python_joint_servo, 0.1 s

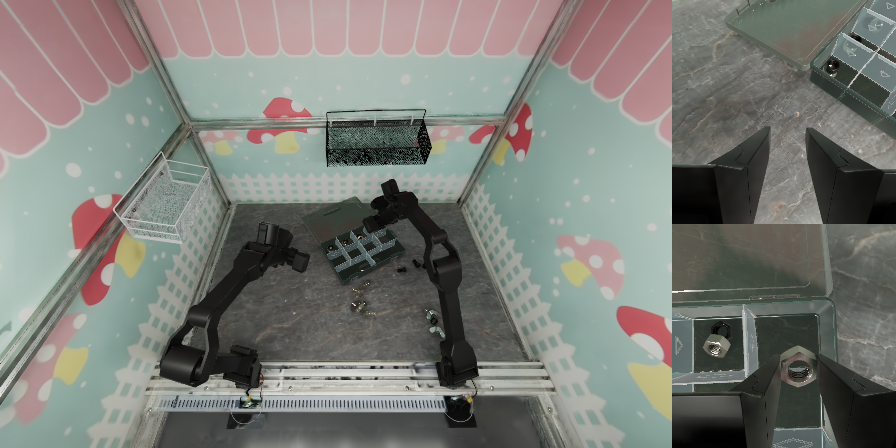R joints 15 136 124 -54 -5 -11, 535 -147 89, 36 18 -91, 45 -89 0, 19. L joints -13 78 54 -25 8 8, 355 195 156, 61 -29 -74, -42 -91 1, 23. Camera -128 38 895, 64 0 -77, -1 -100 0
right.servo_j([0.265, 2.382, 2.168, -0.949, -0.081, -0.186])
right.gripper.move(0.019)
left.servo_j([-0.236, 1.357, 0.947, -0.431, 0.133, 0.136])
left.gripper.move(0.023)

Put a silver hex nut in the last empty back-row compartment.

right.servo_j([0.270, 2.478, 2.256, -0.933, -0.090, -0.206])
right.gripper.move(0.000)
left.gripper.move(0.024)
